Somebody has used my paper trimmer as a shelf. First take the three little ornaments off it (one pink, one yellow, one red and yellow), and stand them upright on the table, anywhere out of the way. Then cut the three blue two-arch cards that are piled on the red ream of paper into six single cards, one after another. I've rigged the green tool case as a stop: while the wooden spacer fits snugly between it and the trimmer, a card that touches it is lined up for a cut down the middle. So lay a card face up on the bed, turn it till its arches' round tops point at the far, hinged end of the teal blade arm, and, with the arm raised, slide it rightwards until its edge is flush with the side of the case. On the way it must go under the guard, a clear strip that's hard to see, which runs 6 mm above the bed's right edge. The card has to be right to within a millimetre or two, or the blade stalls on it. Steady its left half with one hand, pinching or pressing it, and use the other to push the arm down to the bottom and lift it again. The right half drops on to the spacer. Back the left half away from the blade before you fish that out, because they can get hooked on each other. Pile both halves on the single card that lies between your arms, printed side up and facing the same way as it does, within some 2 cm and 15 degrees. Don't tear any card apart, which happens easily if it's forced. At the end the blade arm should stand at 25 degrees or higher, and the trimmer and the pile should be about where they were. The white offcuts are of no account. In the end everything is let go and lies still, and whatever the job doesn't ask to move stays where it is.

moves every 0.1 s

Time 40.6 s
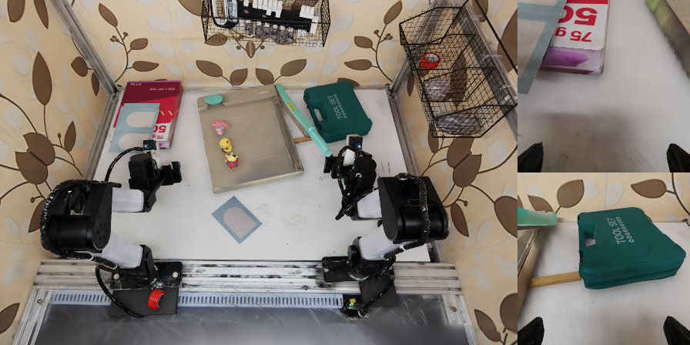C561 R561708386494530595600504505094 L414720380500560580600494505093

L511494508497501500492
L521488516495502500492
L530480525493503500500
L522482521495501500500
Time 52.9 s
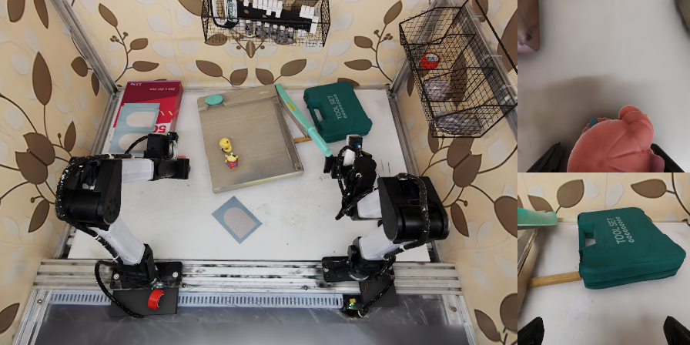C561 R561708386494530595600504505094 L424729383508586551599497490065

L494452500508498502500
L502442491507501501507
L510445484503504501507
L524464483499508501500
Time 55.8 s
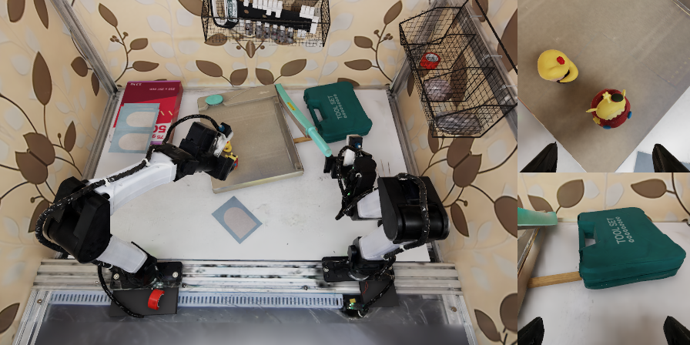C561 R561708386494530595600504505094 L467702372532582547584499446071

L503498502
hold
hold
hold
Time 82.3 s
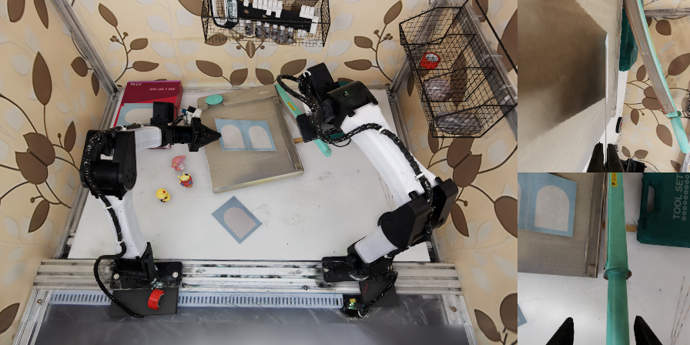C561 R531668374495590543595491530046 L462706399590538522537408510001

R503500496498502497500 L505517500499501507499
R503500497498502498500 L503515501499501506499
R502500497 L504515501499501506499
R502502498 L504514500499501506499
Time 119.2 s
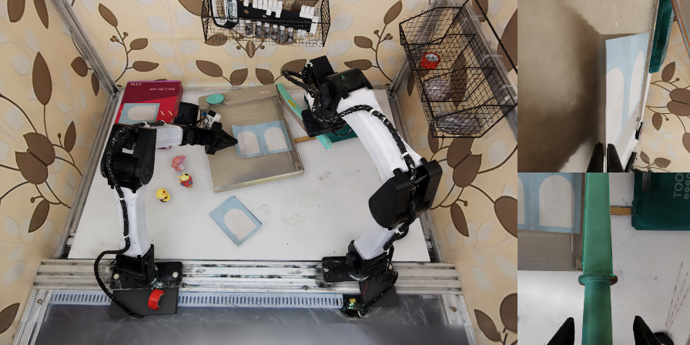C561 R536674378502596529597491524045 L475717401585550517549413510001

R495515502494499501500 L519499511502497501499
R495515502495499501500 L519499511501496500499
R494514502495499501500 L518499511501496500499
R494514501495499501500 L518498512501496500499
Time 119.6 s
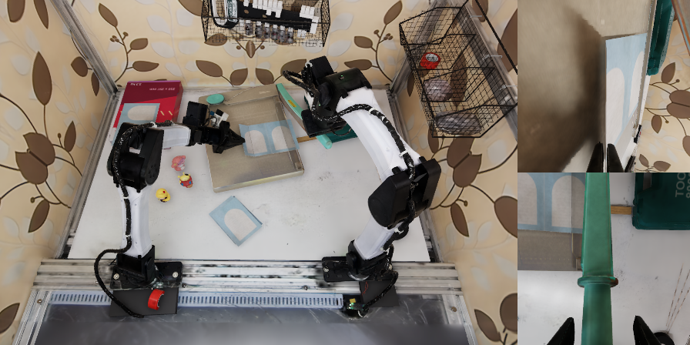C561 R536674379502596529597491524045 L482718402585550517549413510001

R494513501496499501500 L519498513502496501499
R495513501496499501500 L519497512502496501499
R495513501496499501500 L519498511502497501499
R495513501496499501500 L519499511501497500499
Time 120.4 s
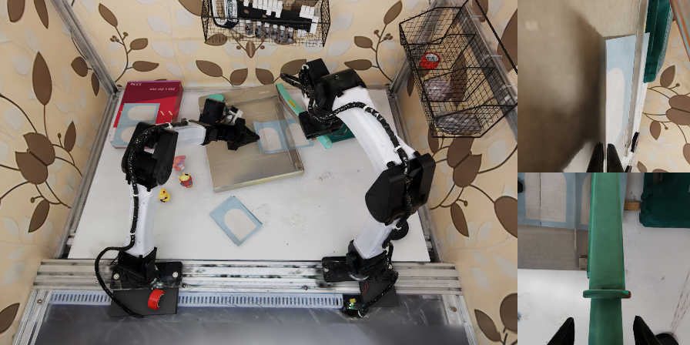C561 R535678379500597525596493526045 L494718405585550517549413510001

L513498510502496500499
L510498510501496500499
L509498510501496500499
L507498510501497500499
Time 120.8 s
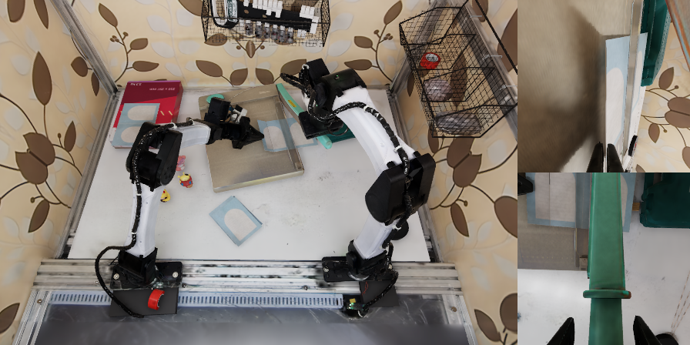C561 R535678379500597524596493526045 L498717406585550517549413510001

L508499508501497501499
L508500507501497501499
L507501506500497501499
L508502506499497501499
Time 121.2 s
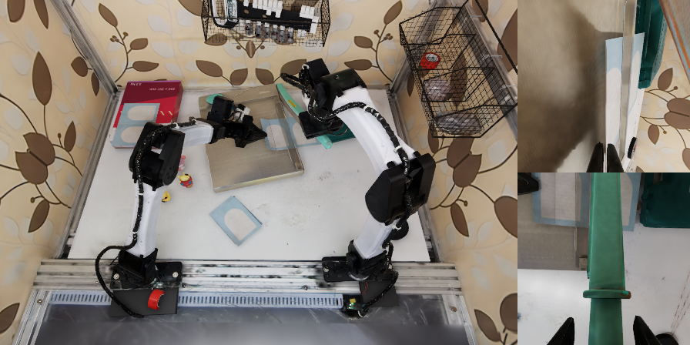C561 R535678379500597524596493526045 L500717407585549517548413509001

L508501506499497501499
L507501506499497501499
L504501504500497501499
L502502504500497501499
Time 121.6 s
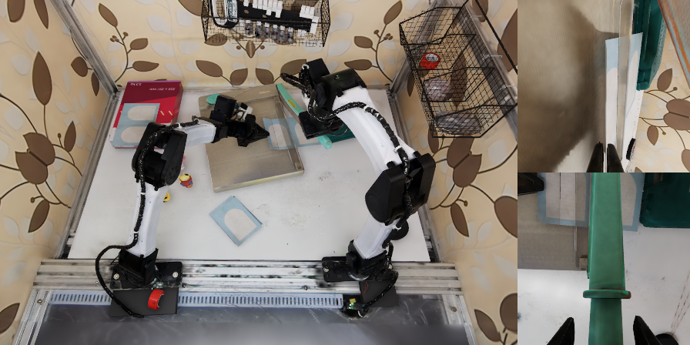C561 R535678379500597524596493526045 L502717408585549517548413509001

L501502504500497501499
L501502504500497501499
L501502504500497501499
L501502504500497501499
L501501504
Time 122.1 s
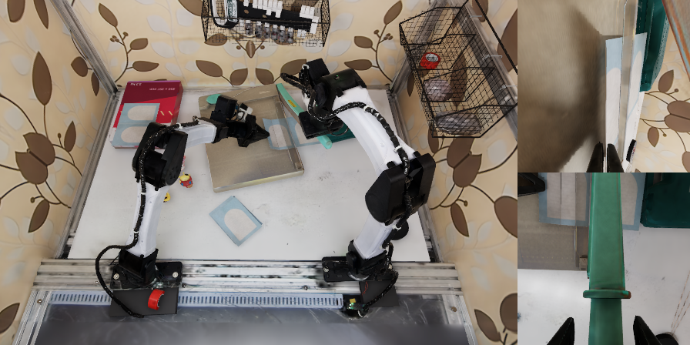C561 R535678379500597524596493526045 L502718408585550518549414511001

L500500503
L500499503
L499498503
L499498502
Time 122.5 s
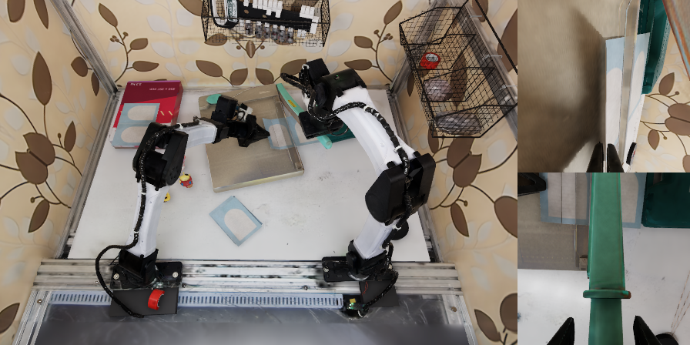C561 R535678379500597524596493526045 L502718409584551519549414511001

L500498501
hold
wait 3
R500499500500500500460
R500499500500500500460
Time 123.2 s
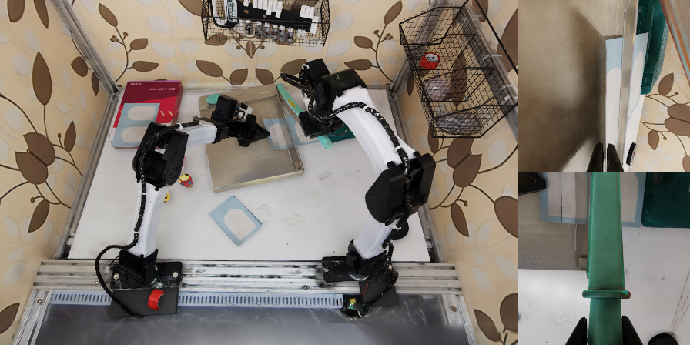C561 R535678379501597524596493526023 L502718409584550519549414511001

R500499500500500500476
R499500500500500501479
R499500500500500501479
R499499500500500501479
R500513494504500502490
R501527489508500502490
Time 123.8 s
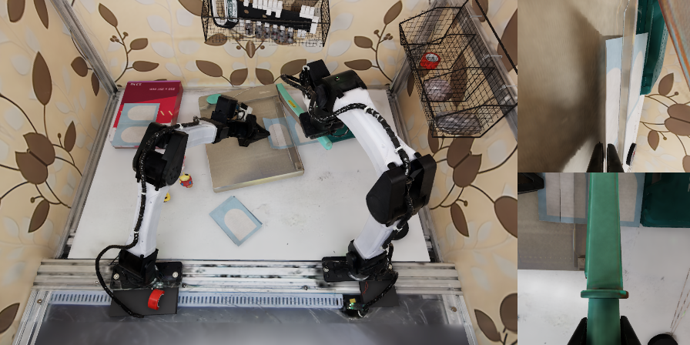C561 R535680378500596526596493525022 L502718409584550519549414511001

R501530488509500503490
R502533490511500503490
R501536490511500503490
R501534490510500502490
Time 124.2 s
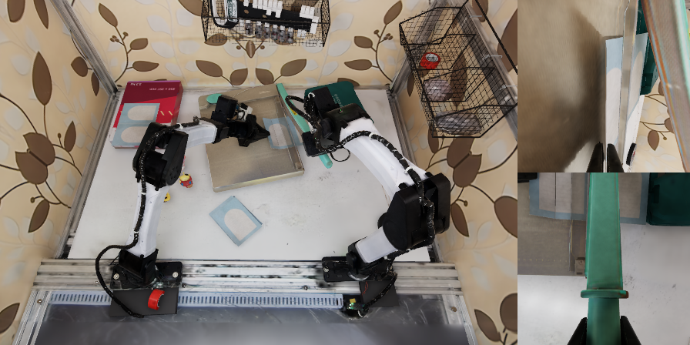C561 R537691374497593537597493525022 L502718409584550519549414511001

R500531493510501502490
R500530494510501502490
R501534493510501502490
R501534494510501502490
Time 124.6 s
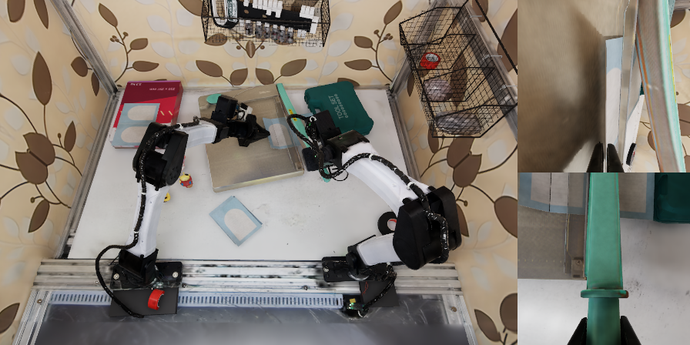C561 R537700371495588546597493524022 L502718409584550519549414511001

R501534495509500502490
R501538494508501502490
R501544495507500501490 L499502500
R499546497506500500490 L499505499498498501499
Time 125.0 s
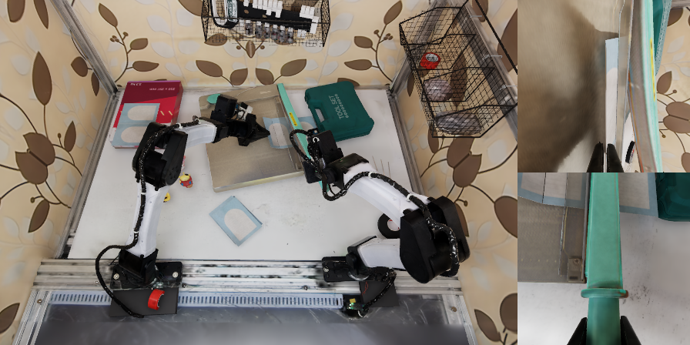C561 R538709369493583555597493523022 L502717409585549519548413510001

R500533498506500501490 L499503500
R499528499506500501490 L499502500
R500525500505501501490 L499502500
R499522500505500501490 L499502499
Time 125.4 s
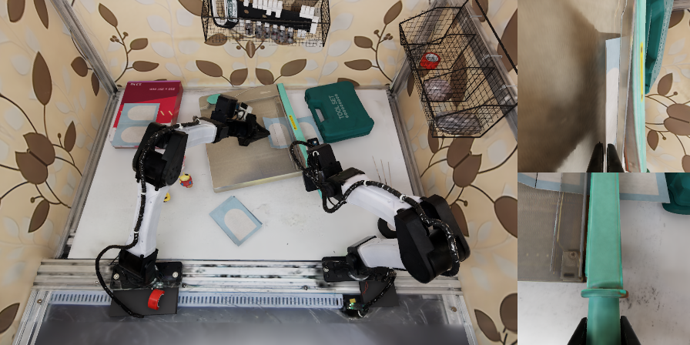C561 R538716368492580559597493523022 L503717409584550519549413511001

R500522501504501501490 L499502499
R499522501504501501490 L499502499
R499517501503501501490
R499513502
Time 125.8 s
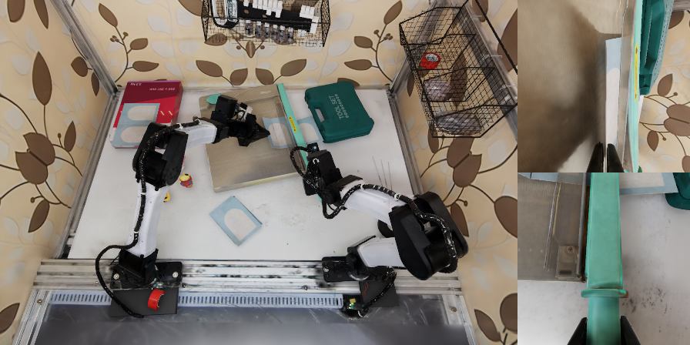C561 R538720368492578562597492523022 L502717409584550520549413511001

R499489503496500499490
R499468505490500497490
R498449508485500496490
R496438510484500496490
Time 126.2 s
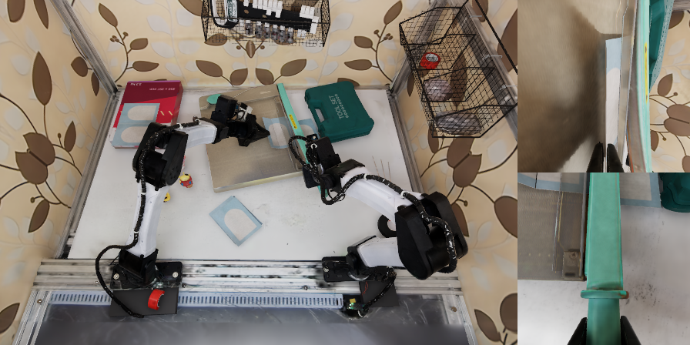C561 R538710369494585552597492523022 L502717409584550520549413511001

R495437513485499497490
R495440515485500497490
R495442518485500496490
R494442520484499496490
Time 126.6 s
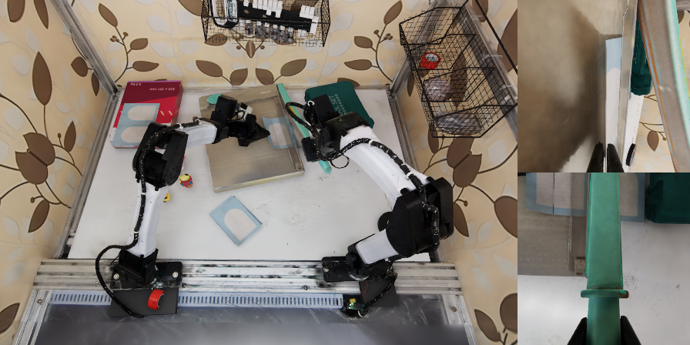C561 R536690374498593536597493524022 L502717409584550520549413511001

R494452519487499497490
R495463516490500498490
R497481509494500499490
R498492505497500499490
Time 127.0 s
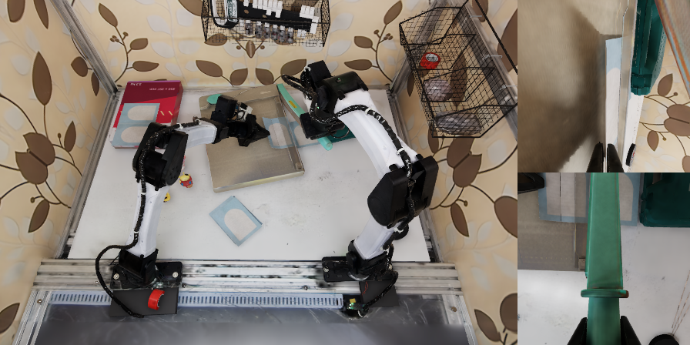C561 R535678378500597525597493525022 L502717409584550520549413511001

R498498502
R498499502
R499499502
R499499502
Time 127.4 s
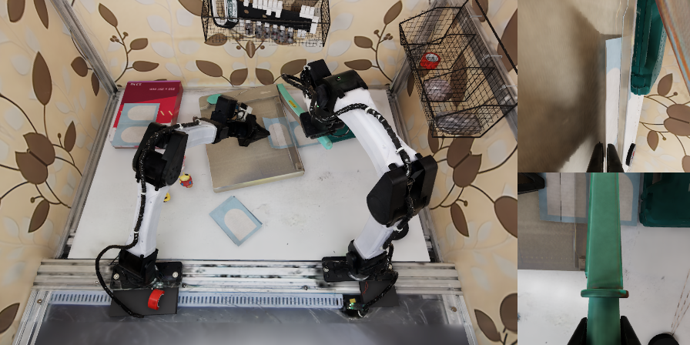C561 R535678378500597525597493525022 L502717409584550520549413511001

R499500502
hold
hold
hold
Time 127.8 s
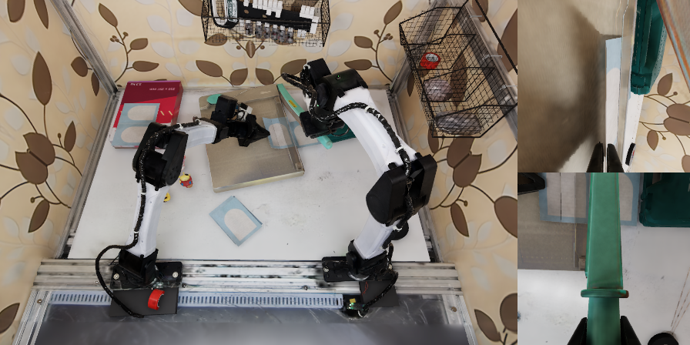C561 R535677379500597525597493525022 L502717409585550519549413511001

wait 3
R500501501500500500521 L499499499498500500499
R500501501500500500521 L497498497497500500499
R501487498503501503518 L489497495497500499499
R501475493505502505500 L482496494
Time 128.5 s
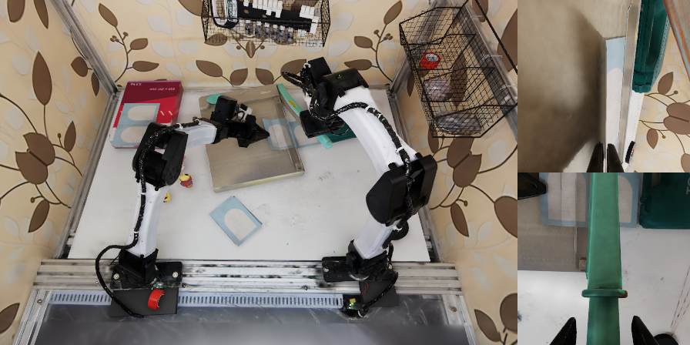C561 R535676379500597526597494525042 L502718408585549518548413511001

R503469497507507511500 L473495492
R505466501509511516500 L468494492497499501499
R510473506509515519500 L465490492497499502499
R510480511509516521500 L464485491
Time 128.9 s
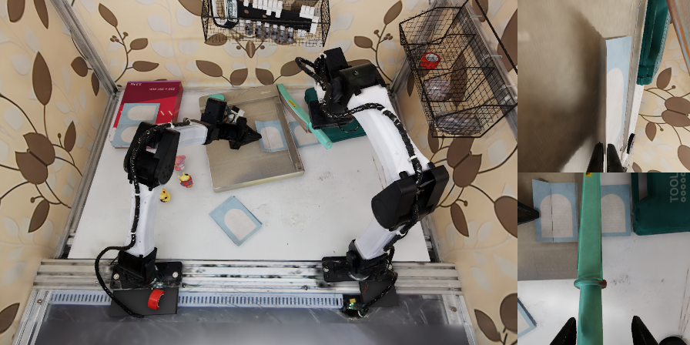C561 R538668381492593535599503514042 L494717406586549516547413513001

R512491513508517521500 L464476486499498502499
R514501512507517521500 L466467481
R509504508505512516500 L479468485
R508507508506511516500 L487464481503499501499
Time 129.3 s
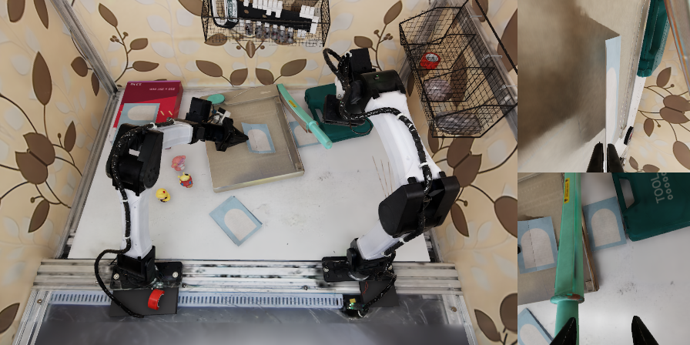C561 R545668384485590541598518497042 L484712401584551517549414517001

R509509509507511517500 L489465476503497502499
R508510507506510516500 L489470474501496503499
R509512509507511516500 L492471472502493504499
R505514512508511516500 L496475470502491505499
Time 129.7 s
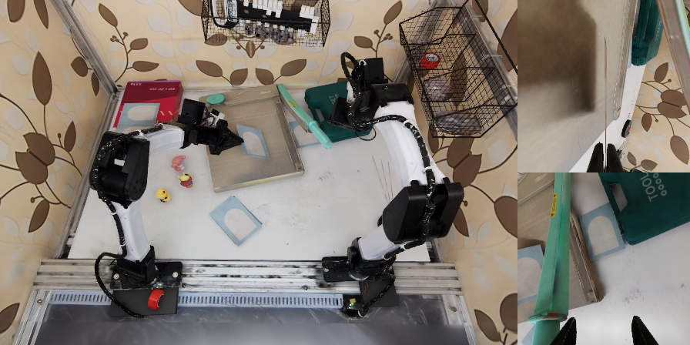C561 R550674386479586546594530485042 L480705391582554519550416520001

R503516510508510516500 L498482468500491505499
R502517512508511516481 L500482469501490505499
R502518514509512517481 L499481470502488505499
R500516513509511516489 L497484472502487504499
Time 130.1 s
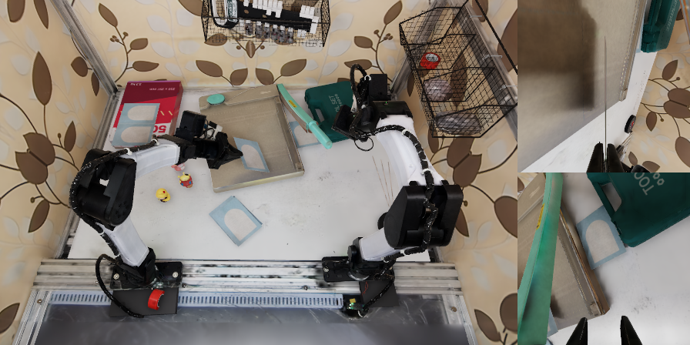C561 R553683388475583550587542475023 L480703377578559522554420526001

R498519513509511517500 L498482472503487504499
R495519514510512517500 L496483473504486503499
R495518513510511516500 L496485475503487503499
R493518514510512517500 L495485473503486503499
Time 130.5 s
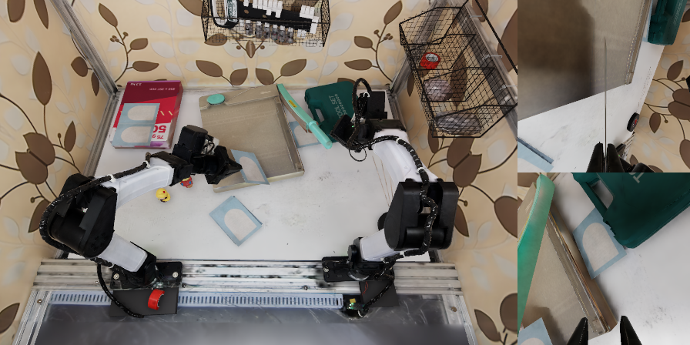C561 R552694390471578556577553466023 L480700364573563528556422530001

R492517515511513517500 L495486472503485503499
R492517513510512516500 L493490472502486503499
R490519512509512516500 L491492470501485503499
R489521513510513517500 L489494470500484503499
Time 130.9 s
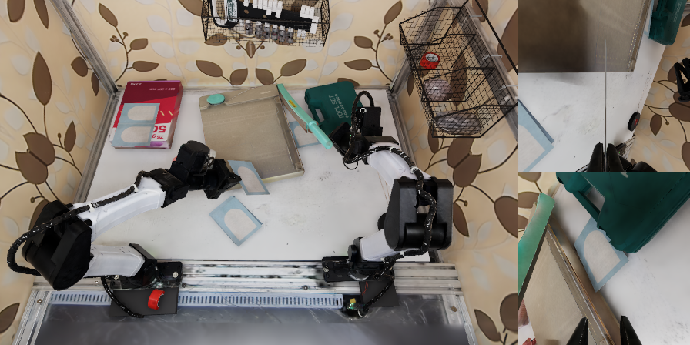C561 R552702392469571564564565459023 L480698352569564534555423533001

R488523512508512516500 L489496471500485503499
R486527510507512517500 L486499471500484503499
R486525511509513517500 L482503472499482503499
R488521510509512515500 L482506475499483503499
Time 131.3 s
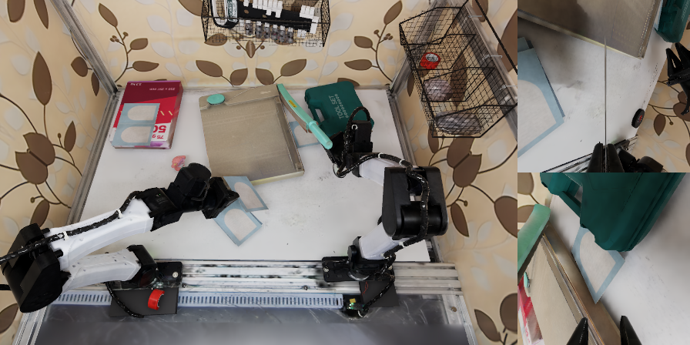C561 R548713393467565569549574453023 L478698339564566538555425537001

R491519511509513515500 L479511480499483503499
R495514514510513514500 L479514486500483503499
R497512513510513513500 L479516488500484503499
R498508510508510510500 L482511493501486502499
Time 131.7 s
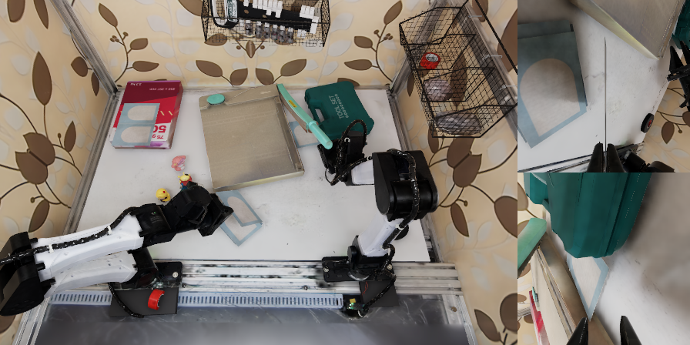C561 R547721396469559574534580451023 L474704330558570542554428544001

R498505509508509509500 L486508500502487501499
R499503509507508508500 L490507504502489500499
R499506506506507507500 L492507505502491500499
R499508502504506506500 L495505506503493499499
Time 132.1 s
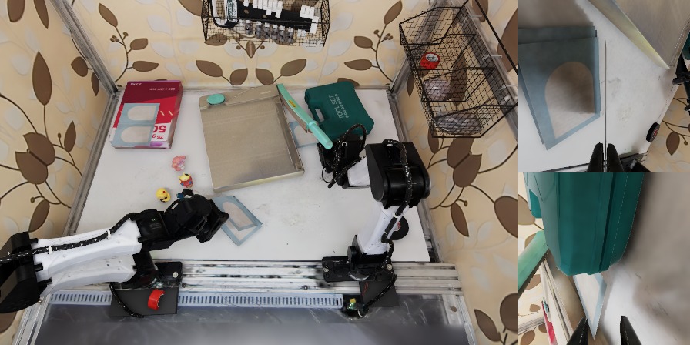C561 R547724399470554579524584452023 L471708329553572545553430548001

R499507501504506506500 L497502506503494498499
R499506500504505505500 L499502506504495498499
R499507500503505505500 L499501506504495498499
R499507499503505504500 L499501506504496498499
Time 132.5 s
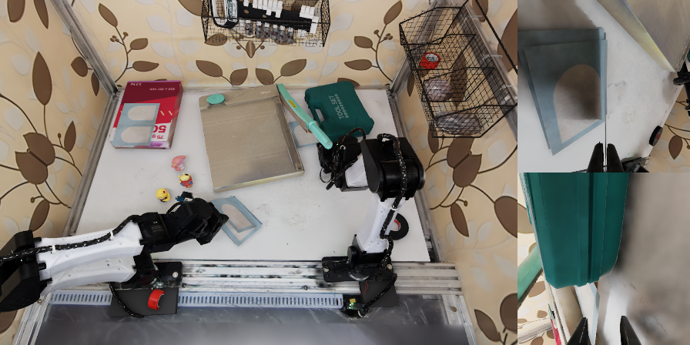C561 R547726401472551581518586452023 L470711328552572545553431549001

R499505497503503503500 L499498506504496497499
R499502496502502502500 L500496507503496497499
R499500495 L500494507503496497499
R499501494 L501493507503496498499
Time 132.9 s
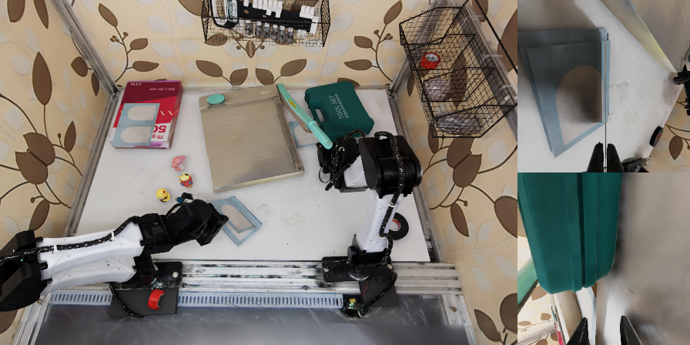C561 R547727402472550582515587453023 L470712328553572546553430549001

R499501494 L501494506503496498499
R499501494 L500494507503496498499
R499501495 L500493506503497498499
R499500497 L500495504503498499499
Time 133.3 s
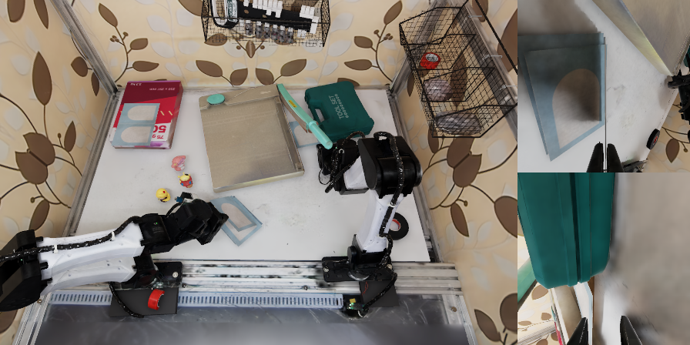C561 R547727401473549583515587453023 L470711330552570548551429549001

L500496503
L501497501
L501497500
L501498500
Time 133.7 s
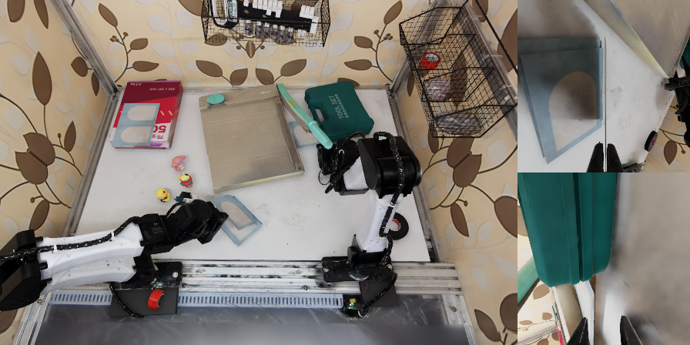C561 R547727400473548583515587454023 L470710330552569550550428548001

hold
hold
hold
R497502506 L500506500
R495503512501500500500 L501511500
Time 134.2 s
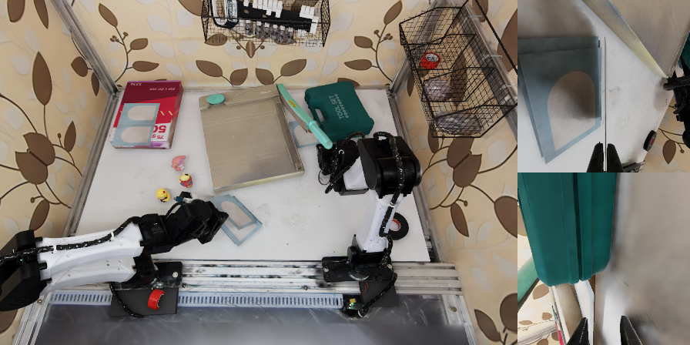C561 R546727401473549583515587454023 L470710330552569550549427548001

R494502518 L499517498
R494500523502501501500 L496523496
R495499521 L495522493
R496500517502501500500 L496519493
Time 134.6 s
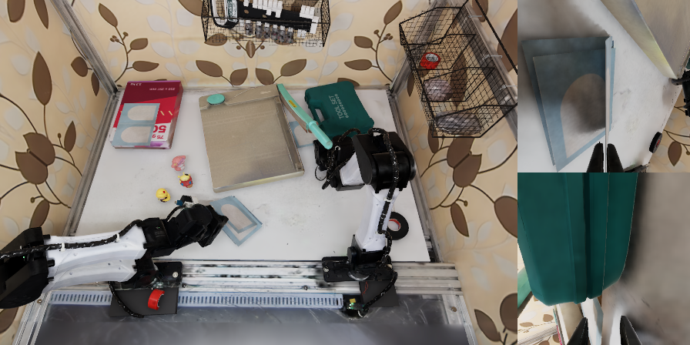C561 R544727406473547584514588455023 L469716329552569550550428548001

R498500511 L496518493
R500500508 L496519495
R500498507 L496520495
R500498506 L497521496
